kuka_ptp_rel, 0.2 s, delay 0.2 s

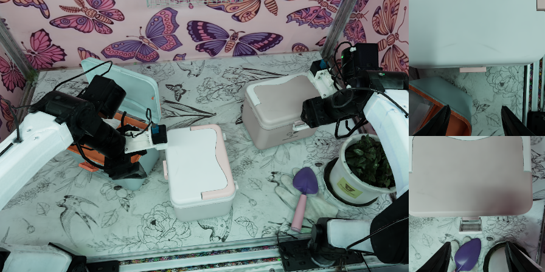R joints -10 72 68 -59 -8 -18, 298 -328 198, 47 6 -88, 19 -98 3, 62. L joints -28 79 71 -69 21 57, 211 119 179, 0 -43 -90, -100 -3 2, 60. Camera -128 5 782, 55 -6 -83, -10 -99 0

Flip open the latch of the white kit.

R: PTP_REL {A1 -0.35, A2 0.43, A3 0.48, A4 -0.55, A5 -0.39, A6 -0.38}
R: GRIP(62.2)
L: PTP_REL {A1 -0.10, A2 0.06, A3 0.11, A4 -0.06, A5 -0.27, A6 0.10}
L: GRIP(60.4)
